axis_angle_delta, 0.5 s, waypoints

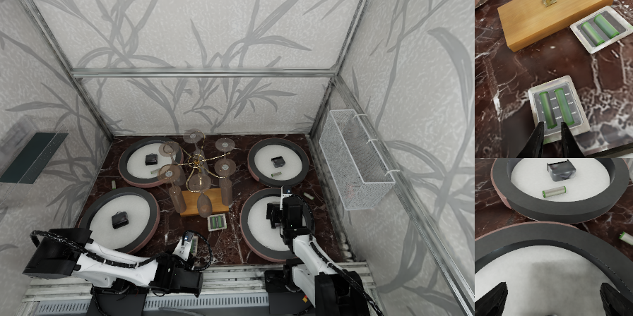R 276 -296 63, 77 -3 -63, -3 -100 1, 95. L 100 91 54, 70 -7 -71, -28 -94 -19, 18. Camera -139 -90 904, 63 -2 -78, -1 -100 1

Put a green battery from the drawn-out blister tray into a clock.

right position: 0.0 0.0 0.0
left position: 0.3 -0.8 0.5; rotation: 0.46 0.03 -0.89 38.2; gripper: 1.8
